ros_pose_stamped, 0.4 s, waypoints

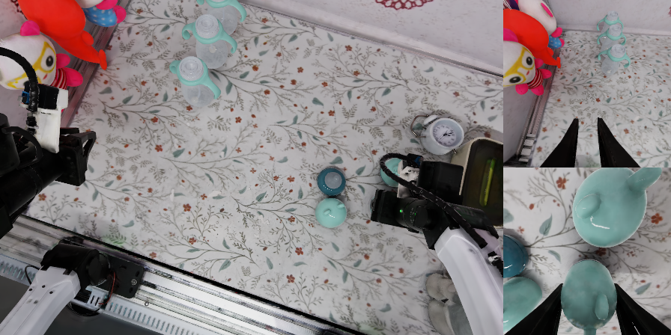R 330 -269 40, 20 3 -98, 12 -99 0, 66. L 236 333 237, 71 6 -71, 8 -100 0, 27. Camera 156 7 762, 22 6 -97, 31 -95 1
right_pose: {position: {x: 0.3299, y: -0.2688, z: 0.0402}, orientation: {x: -0.993, y: -0.060, z: -0.102, w: 0.008}}
right_gripper: {position: 0.0658}
left_pose: {position: {x: 0.2357, y: 0.3332, z: 0.2370}, orientation: {x: -0.923, y: -0.036, z: -0.383, w: 0.016}}
left_gripper: {position: 0.0272}

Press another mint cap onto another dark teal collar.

right_pose: {position: {x: 0.3250, y: -0.2707, z: 0.0324}, orientation: {x: -0.995, y: -0.050, z: -0.092, w: 0.005}}
right_gripper: {position: 0.0255}
left_pose: {position: {x: 0.2361, y: 0.3329, z: 0.2372}, orientation: {x: -0.924, y: -0.034, z: -0.380, w: 0.015}}
left_gripper: {position: 0.0282}
